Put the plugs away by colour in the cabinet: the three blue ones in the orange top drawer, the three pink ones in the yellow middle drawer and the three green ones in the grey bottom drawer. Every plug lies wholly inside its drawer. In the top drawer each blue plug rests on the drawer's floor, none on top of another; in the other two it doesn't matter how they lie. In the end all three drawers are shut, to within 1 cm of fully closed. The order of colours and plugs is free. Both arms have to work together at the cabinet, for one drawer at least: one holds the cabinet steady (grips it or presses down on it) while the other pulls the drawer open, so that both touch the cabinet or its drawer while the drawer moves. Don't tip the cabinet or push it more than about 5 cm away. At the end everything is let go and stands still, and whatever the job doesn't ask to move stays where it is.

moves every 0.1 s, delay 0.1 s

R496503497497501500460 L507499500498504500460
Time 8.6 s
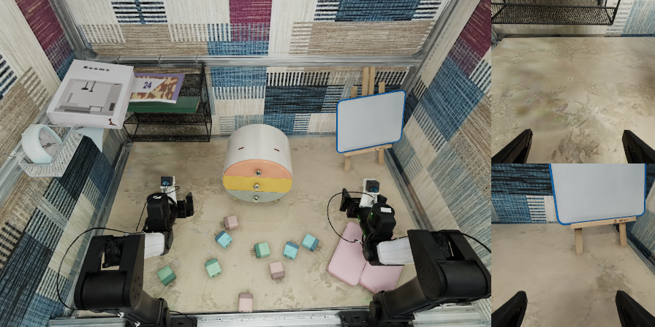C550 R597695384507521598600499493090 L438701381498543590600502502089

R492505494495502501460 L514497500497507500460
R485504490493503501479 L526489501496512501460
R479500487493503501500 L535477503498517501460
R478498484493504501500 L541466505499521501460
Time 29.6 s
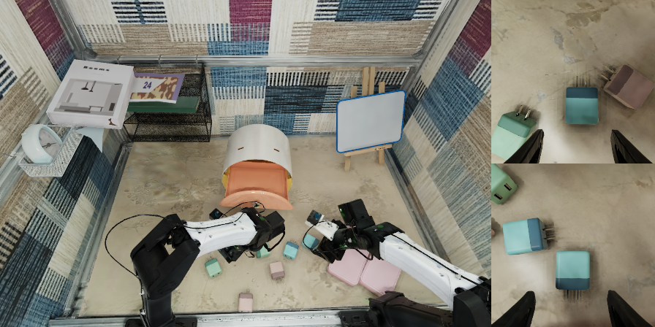C550 R559711342457586529558501581073 L485708340457584533565504576066

hold
hold
R497504506502501500500 L501505503
R494507511504501501500 L502512507501501498500
R491513512503501500500 L499519508
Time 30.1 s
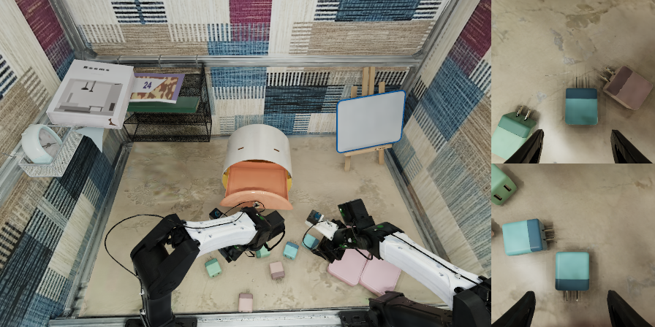C550 R559711342457585530558501581073 L485708340457584532565504576066

R491515510 L498523508
R492513510 L496525505
R495509509503502500500 L498521504
R496507507502502500500 L498518503500501501500
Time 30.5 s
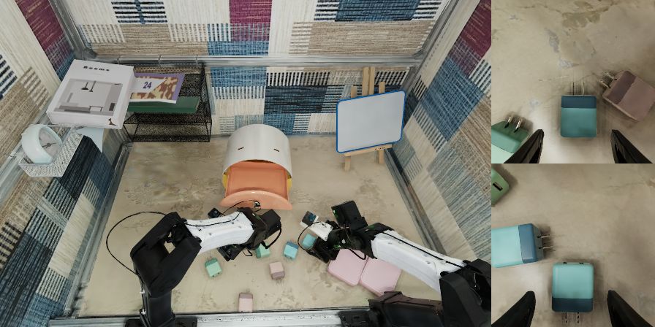C550 R556716344457585529557501582073 L484712343458584533565503576066

R497507505 L497517502
R497508504500501499500 L495517501
R498509502 L493517500498500502500
R498509502 L493517501
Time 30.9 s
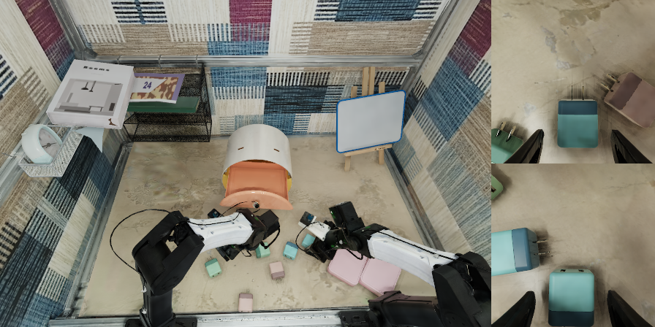C550 R555718345456585529557502582073 L483715343457584533565503576066

R498507502 L495515501
R499505502 L497513499
R500503502 L498511498
R501502503 L499510498
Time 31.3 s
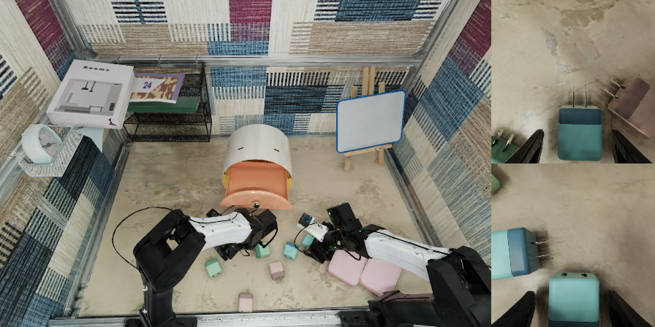C550 R554720345456585529557502582073 L482716344457584533565504576066

R501502502 L498510497
R501502501 L498510497
L498508498
L500505499
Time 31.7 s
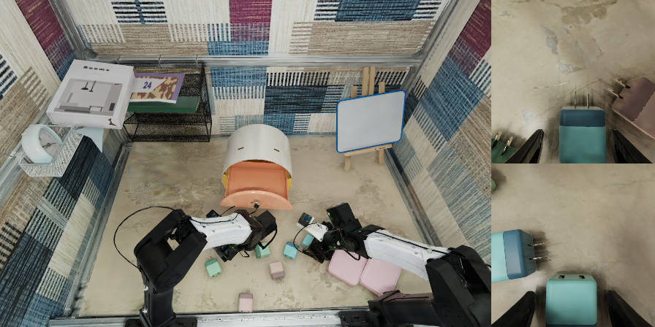C550 R554721345457585530558501581073 L481718344456584532565505576066

L501502500
hold
hold
hold
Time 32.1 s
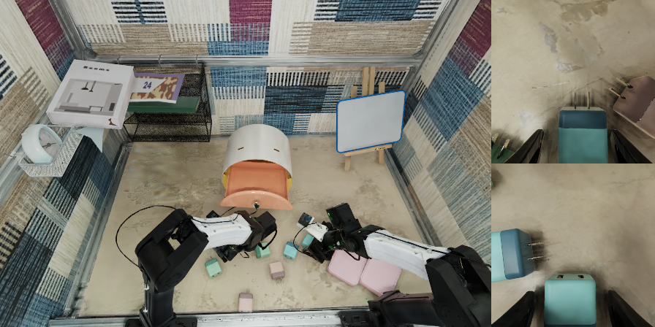C550 R554721345457585530558500581073 L481719344456584532565505576066

hold
R500500499499499499460 L500500499500500500465
R500500500499499499460 L500500499500500500465
R500500500499499500476 L500500499500500500480
